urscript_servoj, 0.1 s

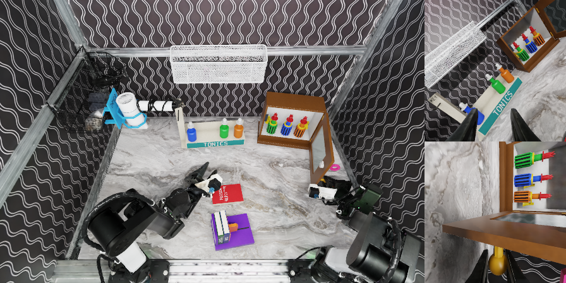R joints -36 75 18 24 -40 -104, 311 -399 92, 90 14 -42, 44 -8 90, 20. L joints -43 94 17 81 -11 42, 311 64 179, 85 -52 6, -35 -66 -67, 41. Camera -122 51 888, 62 1 -78, 0 -100 -1
servoj([-0.6321, 1.3123, 0.3172, 0.4180, -0.6929, -1.8163]) # right
rq_move(201) # right
servoj([-0.7532, 1.6398, 0.3013, 1.4175, -0.1964, 0.7387]) # left
rq_move(143) # left

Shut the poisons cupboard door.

servoj([-0.4413, 1.2723, 0.2169, 0.6009, -0.5321, -1.5875]) # right
rq_move(217) # right
rq_move(145) # left
